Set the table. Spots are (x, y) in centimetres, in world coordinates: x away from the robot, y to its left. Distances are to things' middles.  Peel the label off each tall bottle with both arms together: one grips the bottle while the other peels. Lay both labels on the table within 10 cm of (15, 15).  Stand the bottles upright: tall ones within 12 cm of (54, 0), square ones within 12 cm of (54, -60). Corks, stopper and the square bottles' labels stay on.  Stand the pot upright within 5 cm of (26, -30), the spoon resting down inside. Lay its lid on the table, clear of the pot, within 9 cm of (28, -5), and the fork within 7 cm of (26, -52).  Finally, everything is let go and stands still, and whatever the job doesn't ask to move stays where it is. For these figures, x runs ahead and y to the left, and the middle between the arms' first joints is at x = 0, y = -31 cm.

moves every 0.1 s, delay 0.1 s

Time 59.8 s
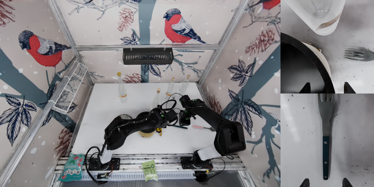C550 R580700347494600502519499598044 L535694346502589545600503491045

L502490489496501499500
L500477485
L496466484499501499500
L490462484
R487493499501503504538 L472461497503502500478
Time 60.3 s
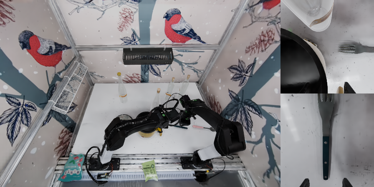C550 R580700347494600502519499598044 L536687342504590543599501488045

R475485499502506508538 L459460509505505500478
R455472498504511515520 L444468523509509499488
R438461498506515521500 L434478535512512500500
R428455499507518525500 L434491542515516499500
R425455499506520527500 L442497544518520497500
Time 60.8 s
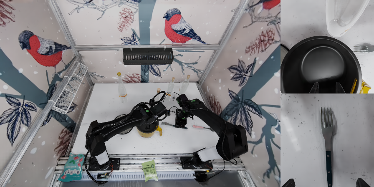C550 R565691345481598510528495596081 L513675348509586550598501480024

R424457502507522528500 L449502545521523494500
R423457506508522528500 L453502546524525492500
R421457512511523529500 L458501550527527489500
R420456518513524530500 L462499552529529487500
R420458527517524530500 L467498555531531485500
